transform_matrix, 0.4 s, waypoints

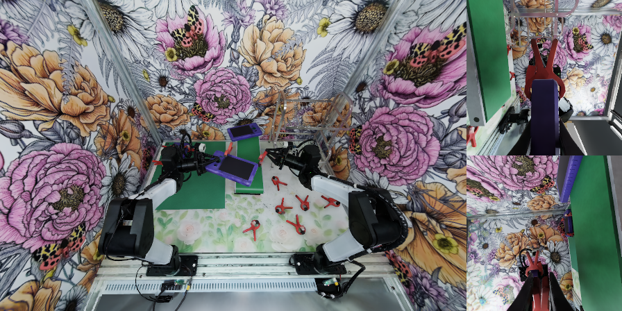R 420 -115 250, 55 84 -7, -8 -3 -100, 18. L 349 125 276, 19 -98 0, 0 0 100, 22. Camera -65 58 796, 65 -1 -76, -1 -100 0
right matrix: 0.834 -0.079 0.545 0.420 -0.549 -0.026 0.836 -0.115 -0.051 -0.997 -0.065 0.250; gripper: 0.018
left matrix: 0.982 -0.004 0.190 0.349 0.190 -0.005 -0.982 0.125 0.005 1.000 -0.004 0.276; gripper: 0.022

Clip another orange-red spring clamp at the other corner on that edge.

right matrix: 0.850 -0.002 0.527 0.414 -0.527 0.007 0.850 -0.103 -0.005 -1.000 0.005 0.274; gripper: 0.000
left matrix: 0.982 -0.004 0.188 0.348 0.188 -0.003 -0.982 0.125 0.005 1.000 -0.002 0.275; gripper: 0.000
